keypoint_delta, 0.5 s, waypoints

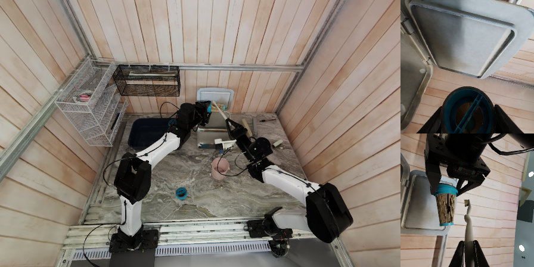R 142 536 490, -52 -23 82, -14 -93 -35, 9. L 60 560 606, 61 10 79, -13 -97 22, 56. Camera 865, 2 79 62, 100 -3 0

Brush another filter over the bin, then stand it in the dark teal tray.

R497500500501486496502503501 L501491492502537494494458511
